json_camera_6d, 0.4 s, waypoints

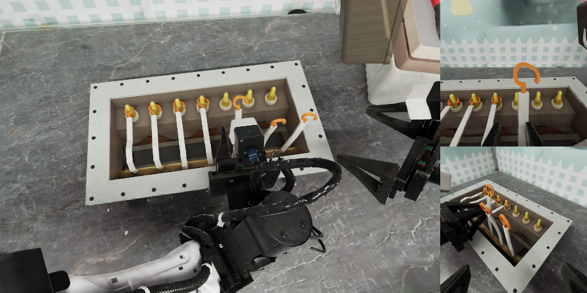R 201 -16 403, -76 -36 55, 60 -72 36, 93. L 21 -19 464, -16 -85 50, 99 -12 10, 25. Camera 565, 1 -42 -91
{"right": {"position": [0.201, -0.016, 0.403], "rotation": [-0.264, -0.595, -0.759, 0.599, -0.718, 0.355], "gripper": 0.093}, "left": {"position": [0.021, -0.019, 0.464], "rotation": [0.022, -0.514, -0.858, 0.987, -0.124, 0.100], "gripper": 0.025}}

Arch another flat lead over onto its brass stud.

{"right": {"position": [0.201, -0.015, 0.403], "rotation": [-0.263, -0.596, -0.758, 0.598, -0.718, 0.356], "gripper": 0.093}, "left": {"position": [0.031, -0.021, 0.468], "rotation": [0.033, -0.512, -0.858, 0.990, -0.098, 0.097], "gripper": 0.027}}
